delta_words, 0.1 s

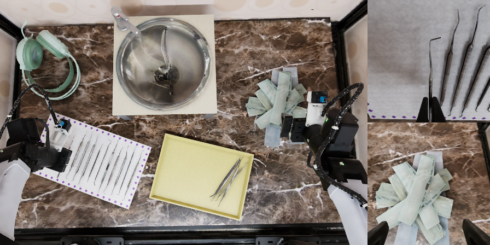R 333 771 122, -1 78 63, 100 -1 2, 94. L -399 846 3, 1 100 1, 95 -1 -30, 3. Camera 885, -2 99 13, 100 2 0

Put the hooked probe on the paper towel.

R right 0 tipaway 0 L right 2 down 3 away 14 tipaway 4 cw 2 tipright 1 close 3
